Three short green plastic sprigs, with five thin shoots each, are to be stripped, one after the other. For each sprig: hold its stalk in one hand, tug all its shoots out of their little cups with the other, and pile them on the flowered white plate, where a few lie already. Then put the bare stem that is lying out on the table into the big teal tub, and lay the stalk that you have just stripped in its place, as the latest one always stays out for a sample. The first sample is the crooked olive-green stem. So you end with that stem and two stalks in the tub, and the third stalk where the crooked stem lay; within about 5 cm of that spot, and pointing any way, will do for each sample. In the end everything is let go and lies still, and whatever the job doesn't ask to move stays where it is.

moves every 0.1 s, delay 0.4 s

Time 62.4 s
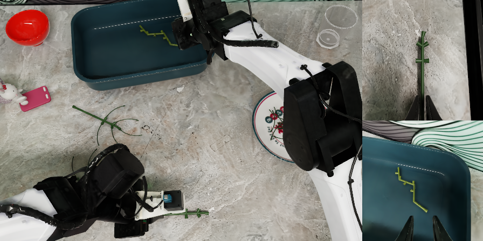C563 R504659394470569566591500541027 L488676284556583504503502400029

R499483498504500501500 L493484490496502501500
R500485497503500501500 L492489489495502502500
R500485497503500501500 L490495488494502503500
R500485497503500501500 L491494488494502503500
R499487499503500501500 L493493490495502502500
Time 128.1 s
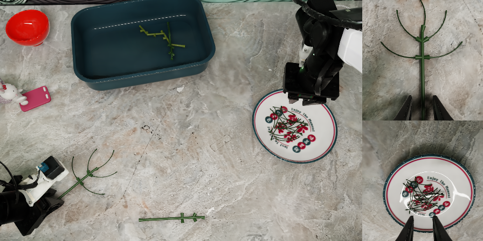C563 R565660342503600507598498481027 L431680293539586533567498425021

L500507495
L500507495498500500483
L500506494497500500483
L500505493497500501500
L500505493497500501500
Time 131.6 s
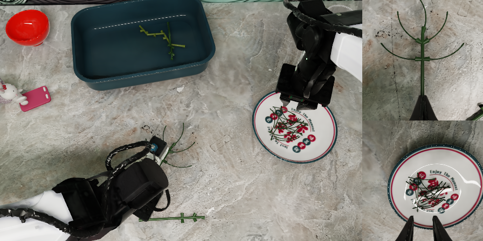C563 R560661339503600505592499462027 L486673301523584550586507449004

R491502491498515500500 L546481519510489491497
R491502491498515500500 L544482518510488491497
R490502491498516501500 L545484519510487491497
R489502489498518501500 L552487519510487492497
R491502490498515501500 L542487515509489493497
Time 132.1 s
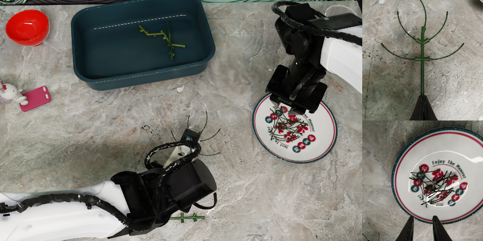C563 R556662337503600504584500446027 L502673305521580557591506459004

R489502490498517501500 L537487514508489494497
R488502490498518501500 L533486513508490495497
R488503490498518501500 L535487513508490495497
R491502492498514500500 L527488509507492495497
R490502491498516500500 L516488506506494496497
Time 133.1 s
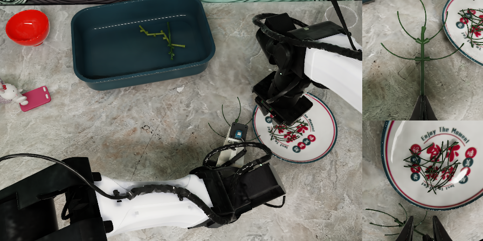C563 R549663332502600501559500419027 L524675311515574565597503475004

R492502493498513500500 L509487504505498497497
R492502492498513500500 L505492502503499498497
R491503491498513500500 L501497501
R494503493498509500500
R497502495498506500500
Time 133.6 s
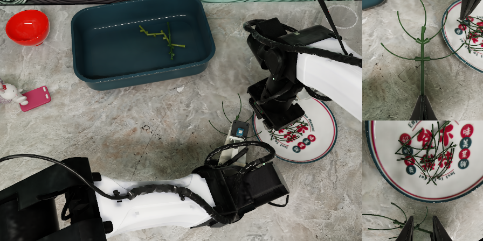C563 R546663330501600500545500411027 L527672312515571568597502477004

R499501497498503500500
R499501497
R500501497
R500501497
R500501497
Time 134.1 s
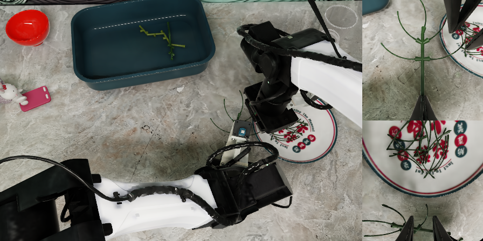C563 R544664328500600499537499407027 L527671312515571569597502477004

R500501498
R500501497
R500501498
hold
hold
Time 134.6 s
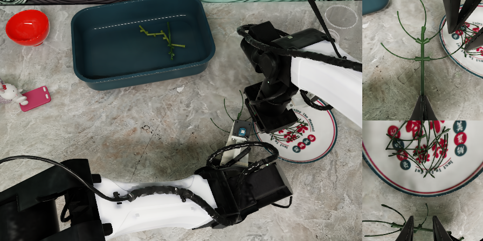C563 R543664328500600499535499407027 L527671313515570569597502477004

hold
hold
hold
R498510499500501500500
R497520498
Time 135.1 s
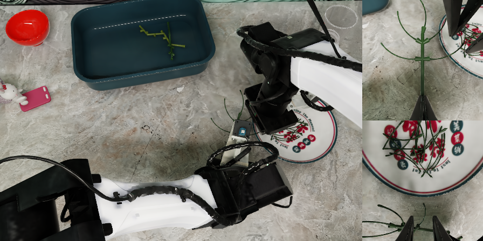C563 R543664327500600498535498407027 L527671313515570569597501477004

R497524497
R498526496
R499520499501501500490
R499514501501501500490
R499510501501501500478
R500508501501501500483
R504508499
R507509498
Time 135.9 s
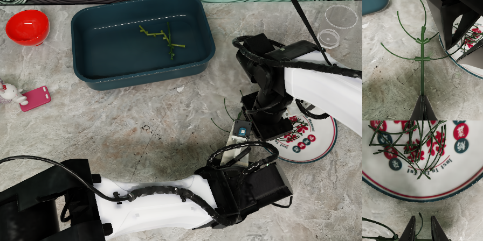C563 R543669326500600498535498406017 L527671313515570569597501477004

R512508497
R517506497
R521504496 L500497503503499500497
R526503495 L500497503503498500497
R539503498 L498497503503498500497
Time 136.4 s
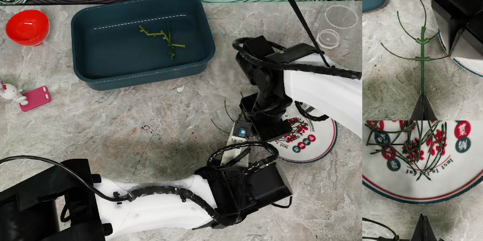C563 R543671325500600497535498406003 L527672312516572567597501476004

R550504502500500496498 L496498503502498501497
R548504504500499495498 L496499504502498501497
R542503505501497497498 L498501501
R539505505502496498498 L499502499
R533507503501496498498 L500503499
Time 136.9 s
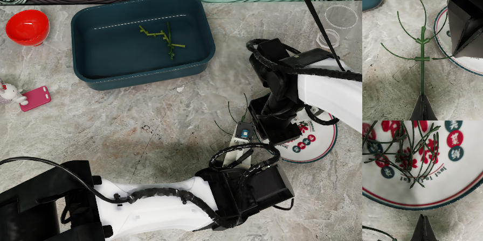C563 R551671324497600497532498405003 L528671312516570569597501476004

R529508504502497498498 L500503499
R516507503503496498498 L500503499
R510508502502497499498 L500503499
R506507501502497499514 L500502499
R505505501502498499514 L500503498
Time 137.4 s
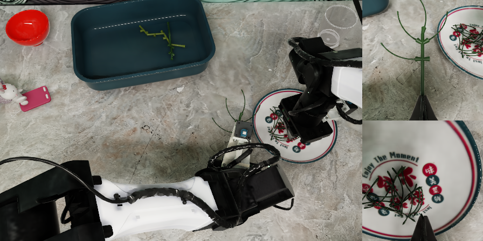C563 R565673326499600496531497405003 L527670312516569570597502477004

R496490505501490499511 L500503498
R488475509501482499500 L500502498
R477465517501475499511 L500502498
R469463520501471499510
R467477517498472498505
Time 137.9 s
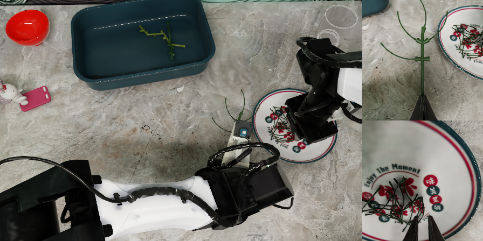C563 R566674327499600497534498406016 L527671312516570570597501477004

R469490513495473497500
R477499508495479497500
R477499510496479497500
R477497511497480498500
R479496513499483498500
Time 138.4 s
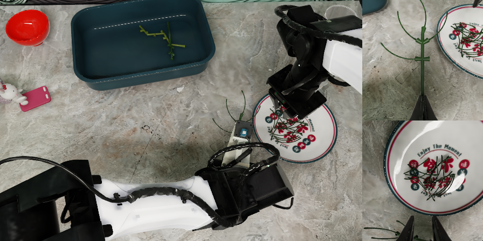C563 R553660337499600502562502422026 L528671312516570569597501476004

R490502504499489498500
R502507495498494498500
R506512493498497498500
R505517493499498498500
R502517496
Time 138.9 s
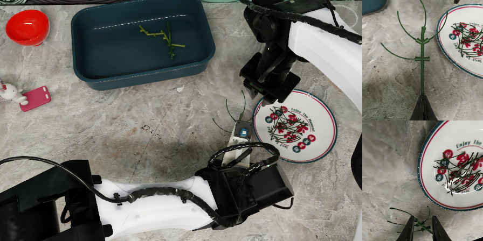C563 R542659342499600500578501437026 L528671312516570569597501476004

R499514499
R498510501503498500500
R498507502504499500500
R499506502503499500500
R500507501503499500500
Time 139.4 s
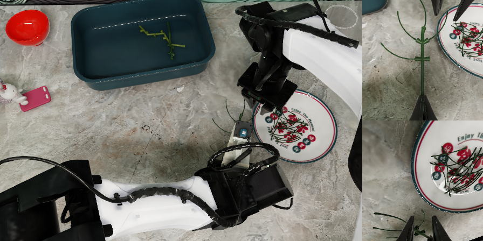C563 R543665338501600495579496439026 L527671312516570569597501476004

R499507501503500500500
R499507500
R500504501503500500500
R500502502503500500500
R501500502
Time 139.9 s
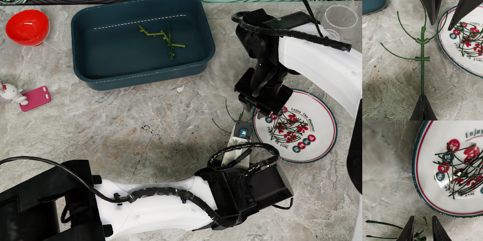C563 R542668338501600496579497439026 L527671312516570569597501476004

R501499502
R501499502
R502499502
R502499502
R502498501
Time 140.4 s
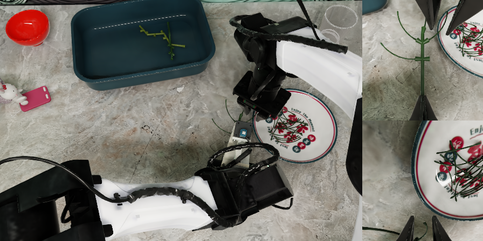C563 R542669337501600496580497440026 L527671312516570569597501476004

R501496502
R500496502
R500497501
hold
hold
